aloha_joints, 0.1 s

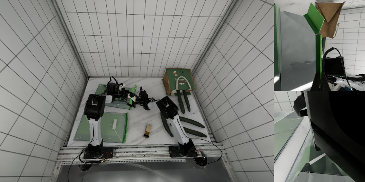R joints 33 144 84 44 -50 -11, 412 126 29, 9 98 -19, 100 -9 -2, 37. L joints -9 123 70 24 65 -58, 454 79 98, 22 -95 -21, -3 -22 98, 1. Camera -137 67 909, 61 -4 -79, -2 -100 3
[-0.157, 2.151, 1.214, 0.421, 1.130, -1.011, 0.01, 0.576, 2.519, 1.469, 0.767, -0.871, -0.194, 0.40]

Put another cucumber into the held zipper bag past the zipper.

[-0.157, 2.151, 1.214, 0.423, 1.130, -1.012, 0.00, 0.576, 2.514, 1.467, 0.774, -0.869, -0.196, 0.39]
